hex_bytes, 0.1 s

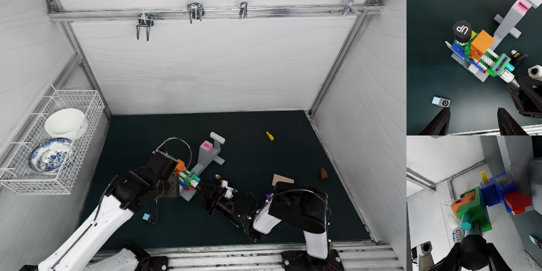R -13 750 367, -78 -2 63, -27 91 -31, 30. L -123 651 334, 9 84 53, 99 -10 -1, 59. Camera 875, 0 77 64, 100 1 0

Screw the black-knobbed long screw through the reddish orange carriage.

800800800800800800705800800800800800800570
